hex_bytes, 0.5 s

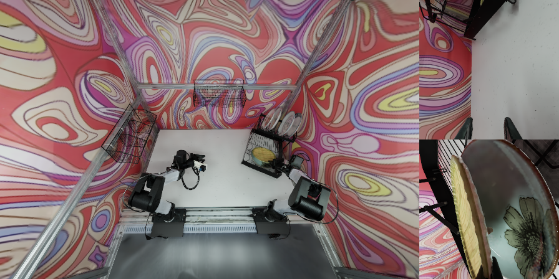R 444 794 448, -27 63 73, 5 77 -64, 5. L -42 753 452, 78 34 52, -5 87 -49, 30. Camera 892, 0 77 64, 100 0 0

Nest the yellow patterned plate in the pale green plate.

7E08668247CC7D081CBC3800800800800800800AC2
